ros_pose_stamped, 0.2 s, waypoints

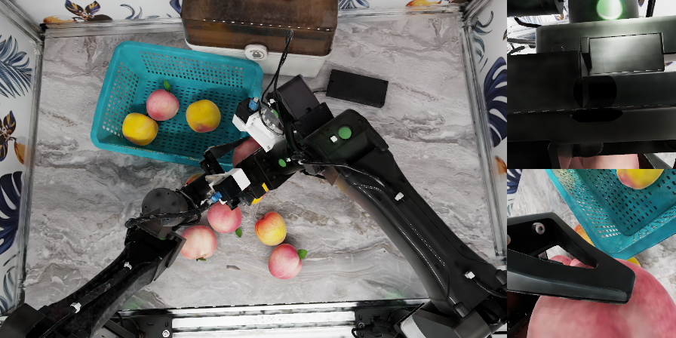R 325 3 188, -6 56 -83, 56 -67 -49, 89. L 345 3 203, 54 -84 -2, -80 -50 -33, 74. Camera 218 -2 787, 18 1 -98, -4 -100 -2
right_pose: {position: {x: 0.3253, y: 0.0031, z: 0.1876}, orientation: {x: -0.912, y: -0.287, z: -0.057, w: 0.288}}
right_gripper: {position: 0.0893}
left_pose: {position: {x: 0.3450, y: 0.0033, z: 0.2026}, orientation: {x: 0.560, y: -0.445, z: 0.661, w: 0.228}}
left_gripper: {position: 0.0741}

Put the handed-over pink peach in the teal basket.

right_pose: {position: {x: 0.3291, y: -0.0062, z: 0.2078}, orientation: {x: -0.907, y: -0.295, z: -0.073, w: 0.292}}
right_gripper: {position: 0.0889}
left_pose: {position: {x: 0.3398, y: 0.0009, z: 0.2070}, orientation: {x: 0.552, y: -0.447, z: 0.662, w: 0.241}}
left_gripper: {position: 0.0332}
